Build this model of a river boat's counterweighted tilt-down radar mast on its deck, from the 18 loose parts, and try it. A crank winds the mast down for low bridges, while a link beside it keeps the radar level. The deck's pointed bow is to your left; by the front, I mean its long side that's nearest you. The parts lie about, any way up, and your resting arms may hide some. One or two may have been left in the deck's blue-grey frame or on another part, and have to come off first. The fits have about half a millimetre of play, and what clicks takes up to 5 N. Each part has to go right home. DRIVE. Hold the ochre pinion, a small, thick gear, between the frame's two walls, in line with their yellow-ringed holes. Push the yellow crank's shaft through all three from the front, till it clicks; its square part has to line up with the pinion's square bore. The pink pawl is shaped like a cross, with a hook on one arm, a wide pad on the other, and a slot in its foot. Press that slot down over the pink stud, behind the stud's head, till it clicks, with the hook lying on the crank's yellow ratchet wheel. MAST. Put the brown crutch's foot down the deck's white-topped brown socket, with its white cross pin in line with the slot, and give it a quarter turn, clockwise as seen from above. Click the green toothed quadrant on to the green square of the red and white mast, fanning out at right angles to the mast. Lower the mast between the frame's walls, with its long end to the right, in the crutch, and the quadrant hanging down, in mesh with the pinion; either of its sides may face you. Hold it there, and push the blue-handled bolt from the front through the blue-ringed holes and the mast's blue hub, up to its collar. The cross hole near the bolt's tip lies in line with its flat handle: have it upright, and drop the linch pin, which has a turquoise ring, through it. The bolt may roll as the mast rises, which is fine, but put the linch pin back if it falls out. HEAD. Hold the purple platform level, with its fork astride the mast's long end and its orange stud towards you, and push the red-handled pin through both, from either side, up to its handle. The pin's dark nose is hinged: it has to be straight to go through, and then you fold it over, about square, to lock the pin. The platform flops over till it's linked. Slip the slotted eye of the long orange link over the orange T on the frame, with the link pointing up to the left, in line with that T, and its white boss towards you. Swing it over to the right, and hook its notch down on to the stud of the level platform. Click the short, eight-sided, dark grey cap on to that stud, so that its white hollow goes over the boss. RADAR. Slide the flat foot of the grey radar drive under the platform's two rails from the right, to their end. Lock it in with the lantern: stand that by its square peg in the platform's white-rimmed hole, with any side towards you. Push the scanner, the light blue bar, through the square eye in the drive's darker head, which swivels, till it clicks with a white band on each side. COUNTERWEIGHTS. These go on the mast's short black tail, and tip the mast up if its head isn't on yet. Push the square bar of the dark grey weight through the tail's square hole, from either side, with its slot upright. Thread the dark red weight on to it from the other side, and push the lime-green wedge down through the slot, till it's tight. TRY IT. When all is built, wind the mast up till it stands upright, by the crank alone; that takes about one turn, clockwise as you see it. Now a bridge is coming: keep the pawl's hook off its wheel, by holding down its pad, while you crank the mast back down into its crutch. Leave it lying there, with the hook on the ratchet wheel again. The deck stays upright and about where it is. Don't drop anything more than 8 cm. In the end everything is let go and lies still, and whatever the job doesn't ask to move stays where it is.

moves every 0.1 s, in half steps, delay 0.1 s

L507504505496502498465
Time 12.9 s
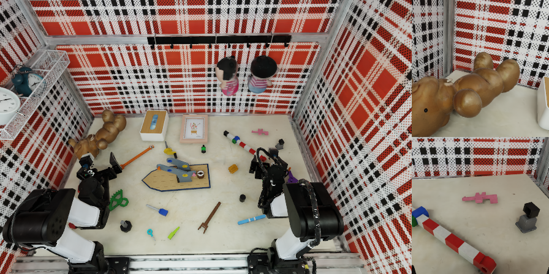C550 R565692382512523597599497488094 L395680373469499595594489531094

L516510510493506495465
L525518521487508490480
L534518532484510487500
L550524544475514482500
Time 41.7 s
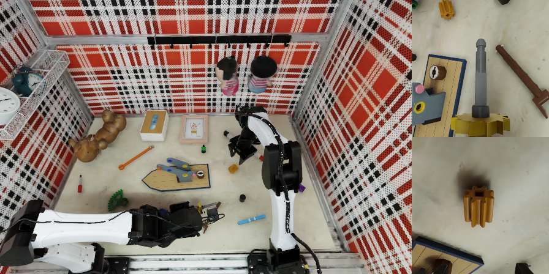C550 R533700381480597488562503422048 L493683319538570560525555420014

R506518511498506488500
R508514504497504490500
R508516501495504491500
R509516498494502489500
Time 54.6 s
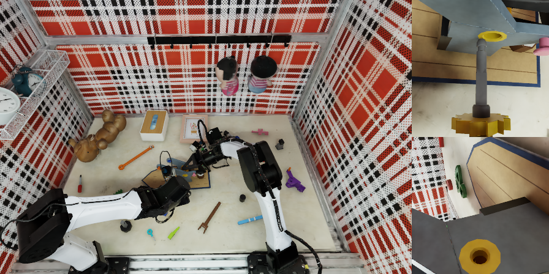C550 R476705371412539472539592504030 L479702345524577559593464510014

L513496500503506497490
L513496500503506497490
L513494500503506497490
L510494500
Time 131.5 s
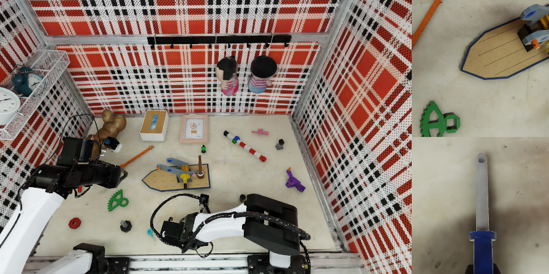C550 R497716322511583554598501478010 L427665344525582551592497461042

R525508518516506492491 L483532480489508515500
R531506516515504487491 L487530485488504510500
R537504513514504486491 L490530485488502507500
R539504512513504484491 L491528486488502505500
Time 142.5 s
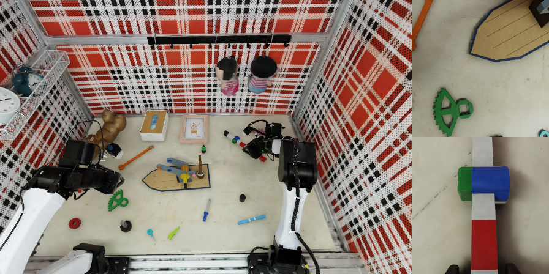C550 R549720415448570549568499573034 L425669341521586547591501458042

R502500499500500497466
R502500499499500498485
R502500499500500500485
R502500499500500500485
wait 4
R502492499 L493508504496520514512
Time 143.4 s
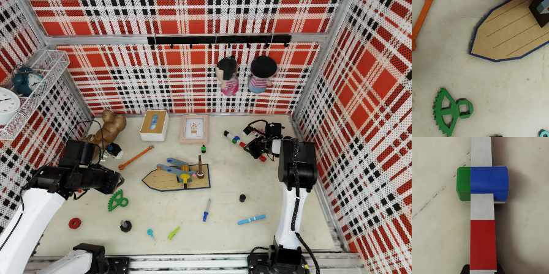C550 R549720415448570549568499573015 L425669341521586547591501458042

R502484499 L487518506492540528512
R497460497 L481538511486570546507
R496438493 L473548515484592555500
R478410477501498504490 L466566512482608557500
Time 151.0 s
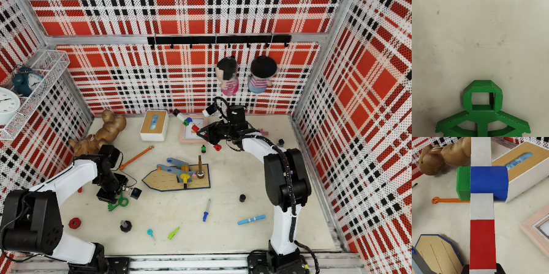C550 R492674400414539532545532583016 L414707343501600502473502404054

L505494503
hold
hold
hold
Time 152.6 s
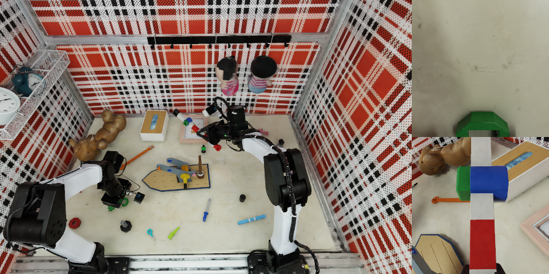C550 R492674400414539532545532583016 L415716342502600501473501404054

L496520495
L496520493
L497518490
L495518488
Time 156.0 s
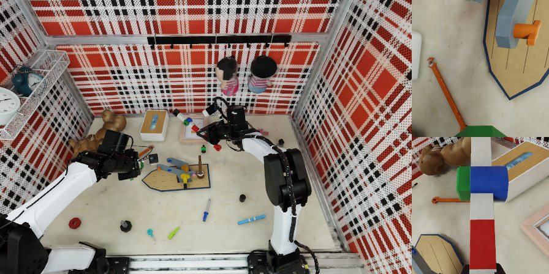C550 R492674400414539532545532583016 L438679364520583553522549415035

L628386635553464420490
L634388633552468415490
L644390633550472409490
L651392629550476404490
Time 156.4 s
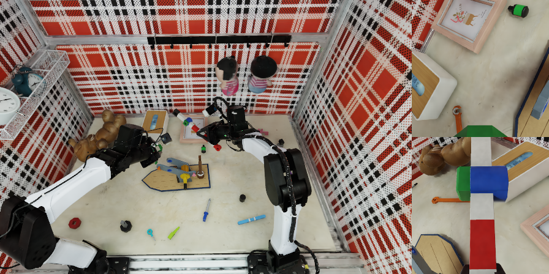C550 R492674400414539532545532583016 L459673382535562570553548431035

L630404616546482418490
L604410601541486430490
L567408577536490449490
L545406561532492463490
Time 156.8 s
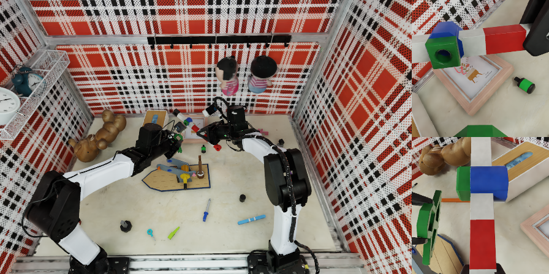C550 R492674400414539532545532583016 L475673395544545578570537439035

L529412541528494474490
L524422529525496480490
L519436520520496483490
L518444519517498486490
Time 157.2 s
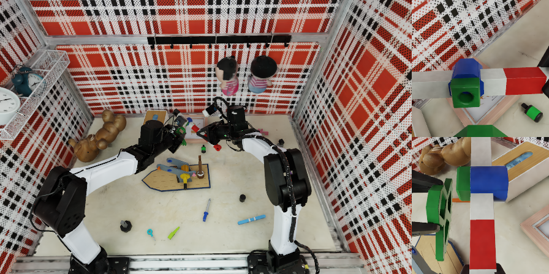C550 R492674400414539532545532583016 L476669398545538580573536442035

L518446519517498486490
L518446519517498489490
L516452516515498490490
L510464509512498493490
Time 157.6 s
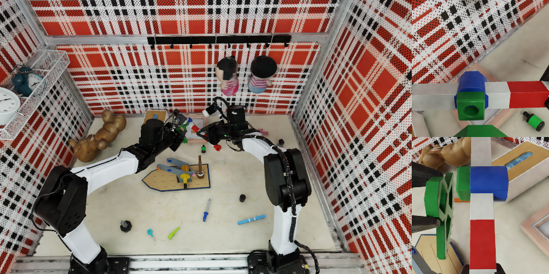C550 R492674400414539532545532583016 L478666399546535582574535443035

L504480505506498495490
L500494503
hold
hold
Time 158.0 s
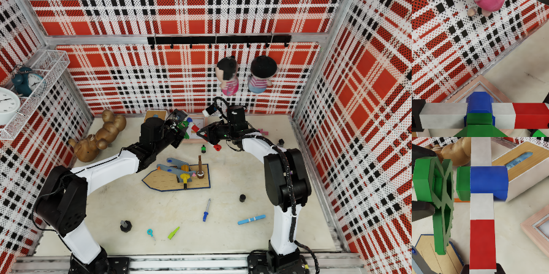C550 R492674400414539532545532583016 L479662400546530584576535445035

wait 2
L501506504
L504510507498500504490
L503514510
L502514512499498506490
L499512506
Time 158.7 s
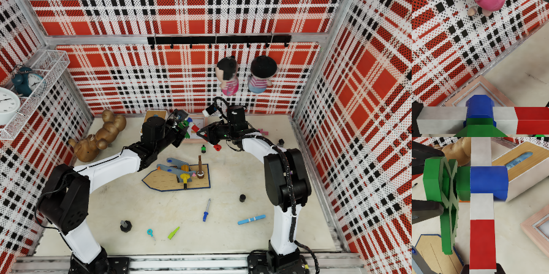C550 R492674400414539532545532583016 L479663402546530584576535446035

L498508501
hold
hold
hold
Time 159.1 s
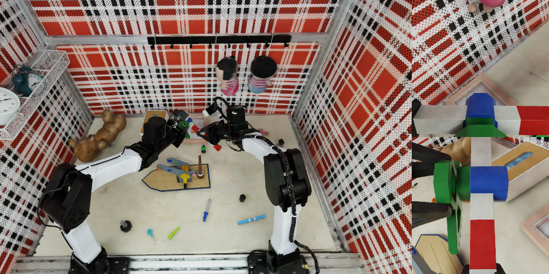C550 R492674400414539532545532583016 L479664402545531584576536446035

L498502501
L497502505501502502490
L499502506
L501504507
L502502506
L501500507
L501498507
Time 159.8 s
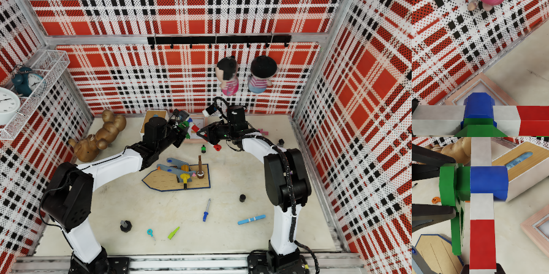C550 R492674400414539532546532583016 L479665403545531584576536446035

L504498507
L505500509
L503502510
L503504513
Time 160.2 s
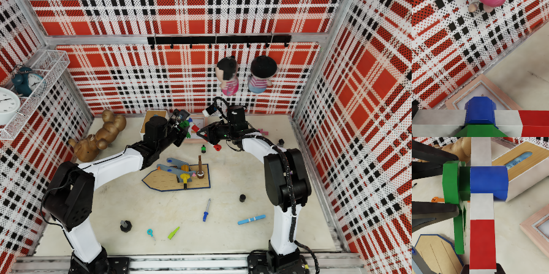C550 R492674400414539533546532583016 L480665403545531584576536446035

L506506513
L506506511
R497498497 L504504507
R496498495 L501504504
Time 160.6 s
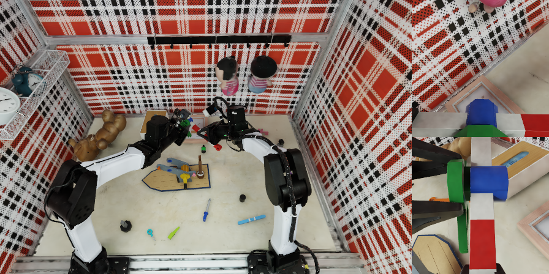C550 R492674401415539534547532582016 L481665405544531584576536447035

R496498495
R496498495
R496498495
R497498497
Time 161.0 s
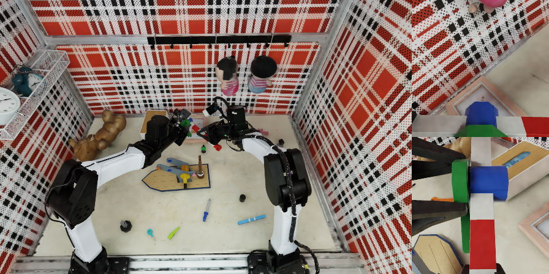C550 R492674400414539533546532583016 L481665405544530584576536447035

hold
hold
hold
L501502502
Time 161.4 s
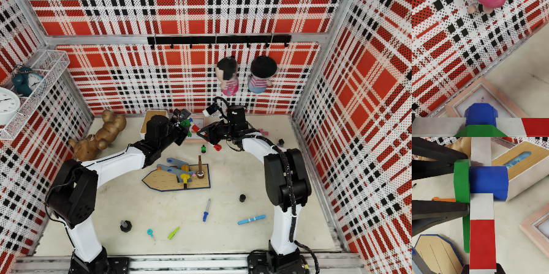C550 R492674400414539533546532583016 L481665405545530584576537446035

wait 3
L502504506
L504506507
R497500497 L504504507
R495498494 L499504506
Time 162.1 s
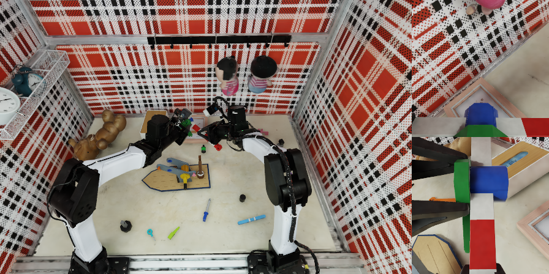C550 R493674401415539534548532582016 L482666406546530584575536445035

R494498492 L498504504
R494498492 L499504506497500500490
R494498492 L499504506
R494498492 L499504506
R492498491 L497504503
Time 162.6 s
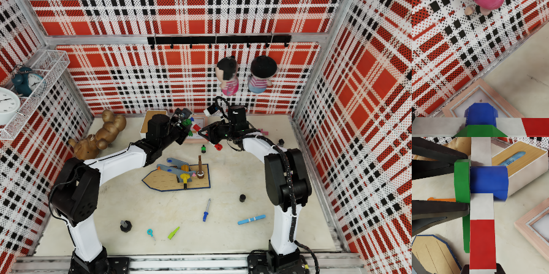C550 R493674401415539535548532582016 L482666407547530583575536445035

R491498492 L497504503
R490498491 L498504504
R491498492 L498504504
R492498491 L500500500500500500490
R492498491
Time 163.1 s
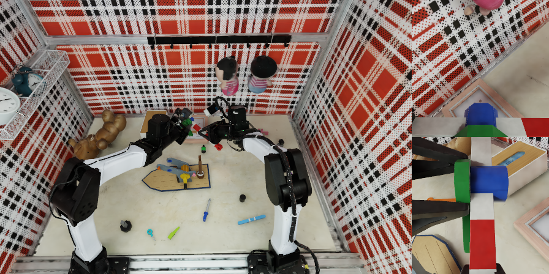C550 R493674402415540535548532582016 L482666407547531583575536444035

R490498491
R490498491
R492498491
R492498491
R492498491
R492498491
R492496491
R492498491
R492498491
R492498491
R492498491 L500500500500500500520
R492498491 L500500500500500500520
R492496491 L500500500500500500518
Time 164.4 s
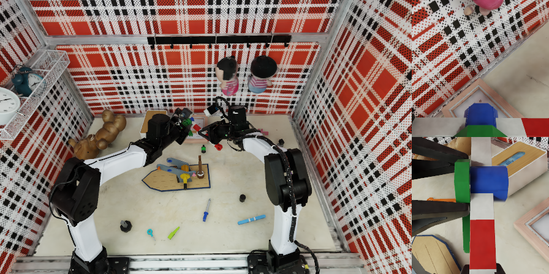C550 R493675401415539535548532582016 L482666407547531583575536445044

R493494495 L505500496
R493494495 L506500495
R493494495 L506500495
R493494495 L506500495
R493494495 L506500495
R493494495 L506500495
R493494495 L506500495
R493494495 L504498492
R493494495 L503496487
R493494495 L499494483
R493494495 L498494478
R493494495 L498494478
R495494497 L497492474
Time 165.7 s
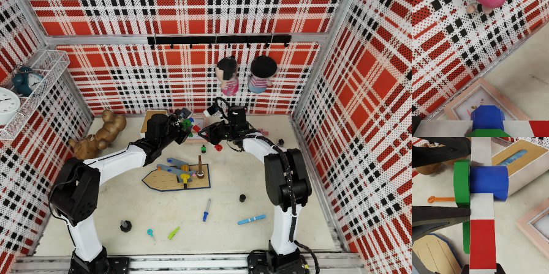C550 R493675401415540534547532582016 L481666407546531583575536445054

R497492500 L494490471
R498492501 L494490474
R501494504 L495490475
R504494507 L498488476
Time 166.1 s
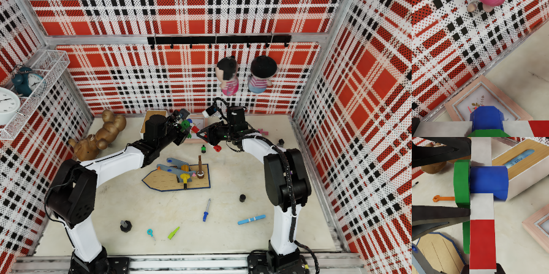C550 R491675399413539531545533583016 L480666405546531583575536445054

R505496509 L499490477
R506496511 L499490480
R506496511 L502490480
R506496511 L502490480
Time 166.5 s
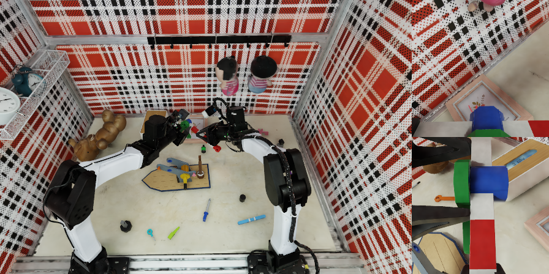C550 R491675399413539531544533583016 L479665405545531583575536445054

R506496511 L502490480
R506496511 L502490480
R509496511504506499490 L502490483
R512498514503506497490 L504494489
R513502515503508497490 L504498492
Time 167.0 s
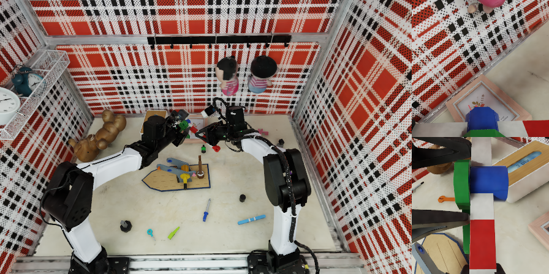C550 R490673398412537529542533584016 L479664403546530583575536445054

R513506515502508496490
R514508514500508497490
R513508513500508497490
R513508513500508497490 L497498503
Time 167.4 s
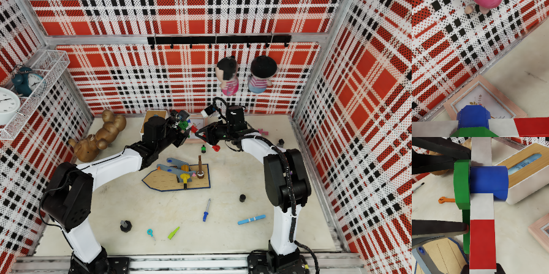C550 R490673398412537530542533585016 L480665402547531583575536445054

R509508511500506497490 L497498503
R508508506497506497490
R505508503
R504508502
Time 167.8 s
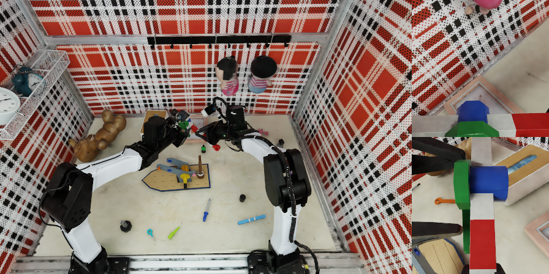C550 R490673400413538532544531584016 L480664402547531583575536445054

R503506500
R502506499
R502506499
R500504497
R500504497
R500504497 L500496500
R500504497 L500496500
R500504497 L500496500
R500504497 L494492489
R500504497 L489490478
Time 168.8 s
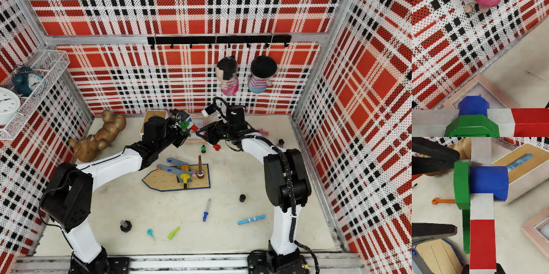C550 R491674400414538533545531583016 L480665402547531583575536444054

L491490448504498492500
L497500422504496486500
L516520393502492475500
L535524380503488463500
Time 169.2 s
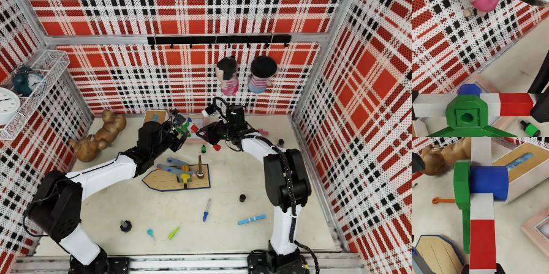C550 R491674400414539533546532583016 L480663390549528583576534444054

L536530377500482453500
L527530382496478449500
L511532392489474446475
L503536394485472445475
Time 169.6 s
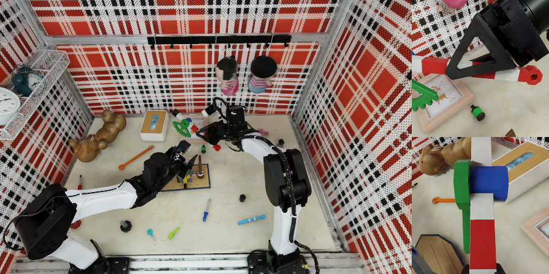C550 R491674400414539532546532583016 L488671369552524582580521444048

L498550395478470448486
L499566392470470452500
L498584395464468463500
L498596398462466469500
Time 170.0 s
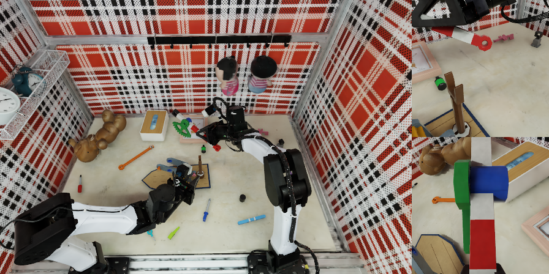C550 R491674400414539532546532583016 L493681346552524582585494448029

L499612402461462488500
L495634403463462505500
L491630411472462523500
L490610420483462530500
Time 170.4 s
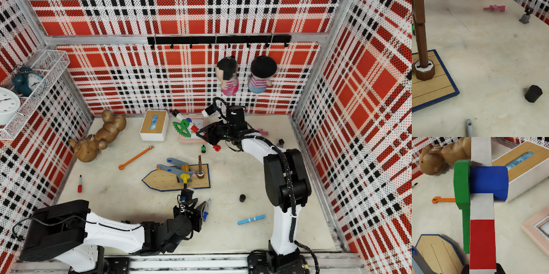C550 R491674400414539532546532583016 L498693329547536581588481457029

L484586440494464534500
L473572455501468538500
L461556478507474536500
L457544492508478535500
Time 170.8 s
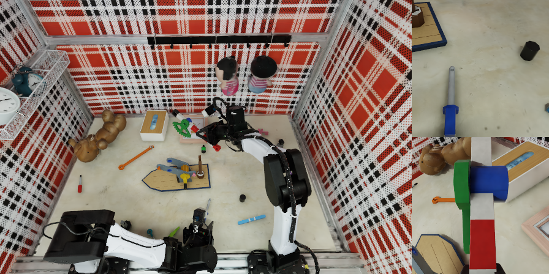C550 R491674400414539532546532583016 L504704315534547582594488468029

L456534503510484528500
L461526506511488522500
L465522508511492519500
L471520509511494517500
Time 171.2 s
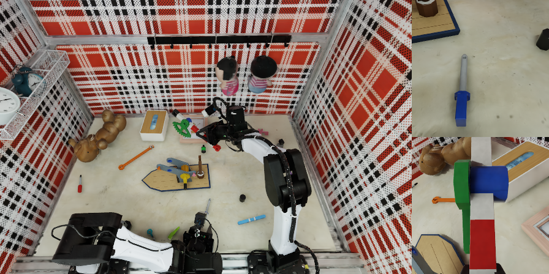C550 R491674400414539532546532583016 L501706315528549583596493472029

L475518508510494515500
L477518506510494515500
L480514507509496514500
L487506503506498508500
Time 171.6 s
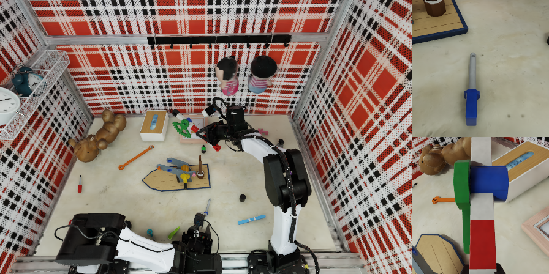C550 R491674400414539532546532583016 L499708315524548584596498474029

L494500502
hold
hold
hold
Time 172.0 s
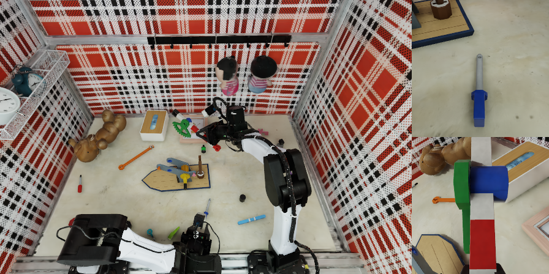C550 R491674400414539532545532583016 L498708316522546586597500475029

hold
L502510512
L506516523500500497500
L510528541
L513534557
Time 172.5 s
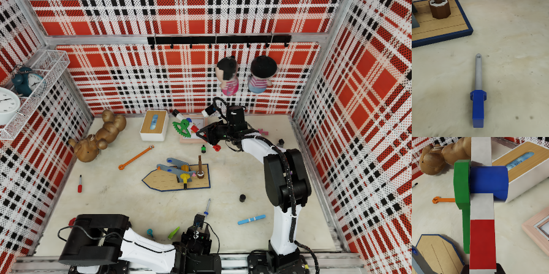C550 R491674400414539532545532583016 L498709317523546586597500475029

L519532557
L525526549
L525518534497506497500
L520514525499506498500
